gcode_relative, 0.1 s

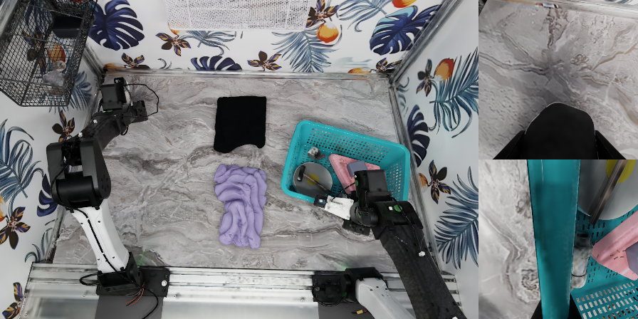R 200 -306 89, 27 -8 -96, 92 -26 28, 13. L 560 399 35, 65 13 -75, 21 -98 0, 59. Camera 1 -1 871, 41 2 -91, 3 -100 -1

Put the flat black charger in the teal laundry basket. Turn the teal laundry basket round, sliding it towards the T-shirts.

T1 G91 G1 X3.9 Y10.2 Z-0.1 A-0.1 B0.0 C-3.8 S0.0
T2 G91 G1 X-4.3 Y-5.4 Z6.5 A0.0 B0.1 C-0.9 S18.6
